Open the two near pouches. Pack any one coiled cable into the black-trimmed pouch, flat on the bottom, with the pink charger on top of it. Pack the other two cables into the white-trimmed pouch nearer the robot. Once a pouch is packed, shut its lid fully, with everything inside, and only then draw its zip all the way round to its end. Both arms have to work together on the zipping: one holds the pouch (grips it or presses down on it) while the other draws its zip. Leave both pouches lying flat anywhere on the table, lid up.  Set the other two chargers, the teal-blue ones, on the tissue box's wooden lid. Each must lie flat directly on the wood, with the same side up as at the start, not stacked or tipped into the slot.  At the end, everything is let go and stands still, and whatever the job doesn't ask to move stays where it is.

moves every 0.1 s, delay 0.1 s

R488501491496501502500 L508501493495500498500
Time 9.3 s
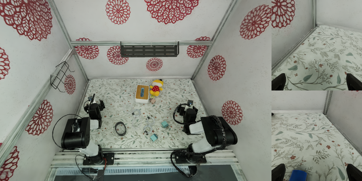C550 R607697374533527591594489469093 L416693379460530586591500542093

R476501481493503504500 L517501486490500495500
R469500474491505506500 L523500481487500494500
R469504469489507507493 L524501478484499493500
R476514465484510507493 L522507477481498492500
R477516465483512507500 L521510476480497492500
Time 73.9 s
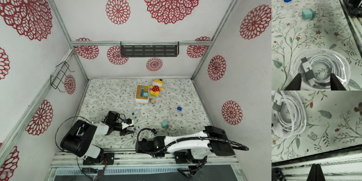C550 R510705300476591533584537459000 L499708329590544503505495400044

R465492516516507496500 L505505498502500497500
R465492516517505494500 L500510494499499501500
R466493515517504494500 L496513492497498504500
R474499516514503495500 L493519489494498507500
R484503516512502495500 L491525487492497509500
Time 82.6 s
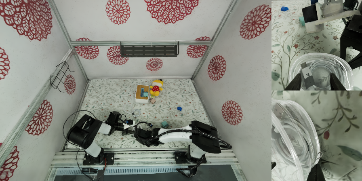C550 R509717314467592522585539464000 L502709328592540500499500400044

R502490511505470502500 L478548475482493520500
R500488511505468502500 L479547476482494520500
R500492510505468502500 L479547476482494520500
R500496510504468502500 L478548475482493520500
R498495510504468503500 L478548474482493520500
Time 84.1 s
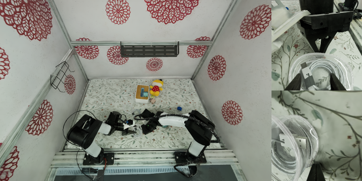C550 R517717327465593492579534551000 L502709328592540500499500400044

R491494508501475508500 L478548474482493520500
R491494506499476507500 L479547476482493520500
R491494505498477506500 L479547476482494520500
R489494504497479506500 L479547476482494520500
R487494503495481506500 L478548475482493520500
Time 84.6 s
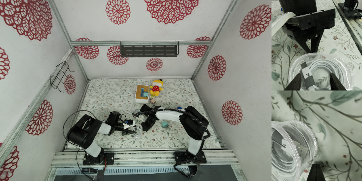C550 R517717332469593483563534570000 L502709328592540500499500400044

R486494501494483506500 L478548474482493520500
R485494501494483506500 L478548474482493520500
R485493500493484506500 L479547476482494520500
R483493500493485507500 L479547476482494520500
R481492499492486508500 L479547475482493520500
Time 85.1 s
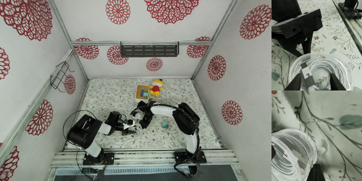C550 R514717336475593473549536579000 L502709328592540500499500400044

R481492496490487508500 L478548474482493520500
R479491494488488509500 L478548475482493520500
R477491492487490509500 L479547476482494520500
R476490488486490509500 L479547476482494520500
R476490486486491509500 L478548475482493520500
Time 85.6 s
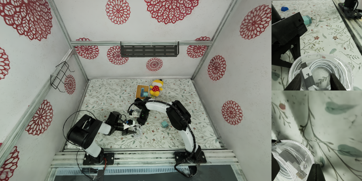C550 R508717340477591465538542582000 L502709328592540500499500400044

R476491484486492508500 L478548474482493520500
R475492484487492508500 L478548475482493520500
R480492484489494507500 L479547476482493520500
R481492482490496506500 L479547476482494520500
R483492481491498505500 L479547476482494520500
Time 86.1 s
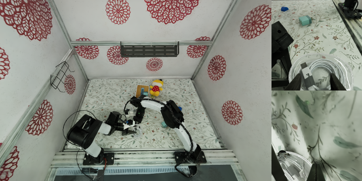C550 R502717341477588458530548583000 L502709328592540500499500400044

R483492482491499505500 L478548475482493520500
R483493480491500505500 L478548474482493520500
R484493480492500505500 L478548475482493520500
R484493479492500505500 L479547476482493520500
R485494479492500505500 L479547476482493520500
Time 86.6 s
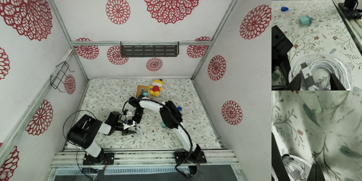C550 R499717340476587458528548583000 L502709328592539499499500400044

R488493481493500505500 L479547476482493520500
R491492483493500504500 L479548476482493520500
R491492483493500504500 L478548476482493520500
R491492483493500504500 L478548476482493520500
R491492483493500504500 L478548476482493520500
R491492483493500504500 L478548476482493520500
R491492483493500504500 L478548476482493520500
R492492483493500504500 L479548476482493520500
R492492484493500504500 L478548476482493520500
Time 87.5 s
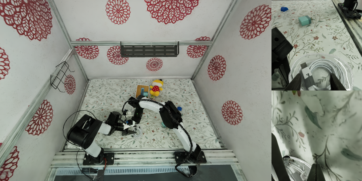C550 R499717340476588458528548583000 L502709328592539499499500400044

R492492485493500504500 L478548476482493521500
R493492486493500504500 L478548477482493521500
R493492486493500504500 L478548477482493521500
R491490484493500504500 L478548477482493521500
R489487483493500504500 L478548477482493521500
R487487481493500504500 L478548477482493521500
R486487480493500504500 L478548478482492521500
R486487482494500505500 L478548479483492521500
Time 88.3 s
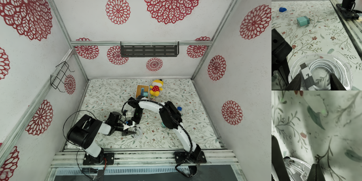C550 R498717338477588457528548583000 L502709327592538497497499400044

R487487483494500505500 L478548480483491522500
R488487485494500505500 L478548482483491522500
R489487485494500506500 L478548482483491522500
R489487486494500506500 L478548482483491522500
R489487486494500506500 L479548482483491522500
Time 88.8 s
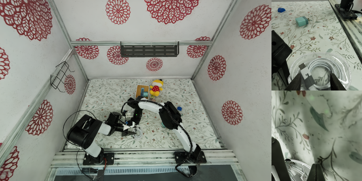C550 R498717338477588457529548583000 L502709326592538497497499400044

R489487485494500506500 L479548482483491522500
R489487486494500506500 L479548482483491522500
R495488493494500506500 L478548482483491522500
R502489500494499506500 L478548483483491522500
R509488506495500506500 L479548482483491522500
R516487512495501505500 L479548482483490522500
R528475515502505504500 L486530488488491516500
R539464519510509503500 L493513495492491510500
R545459519517512503514 L495501499496492507500
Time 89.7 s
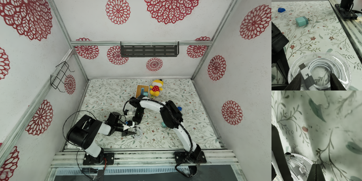C550 R505715338475586455530551580000 L502708326592540498498499400044

R542458522522514504508 L497489504499493503500
R528472522520512504505 L498488504501495502500
R527487521518514503505 L485492503501497507500
R529497519517516502509 L470500502500498514500
R529499518516516502505 L466503502500499516500
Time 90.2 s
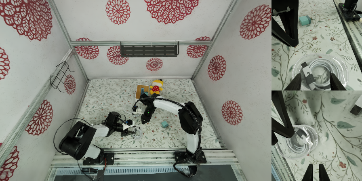C550 R518705338468591474540538584014 L498705327589545503504498400044

R532492520520518503511 L473517498500501515500
R533489523523520505510 L483531491498502512500
R540491520524522505516 L497534490499502509500
R542491521525524505511 L507529494501501506500
R541491523525524505516 L522516498504500503500
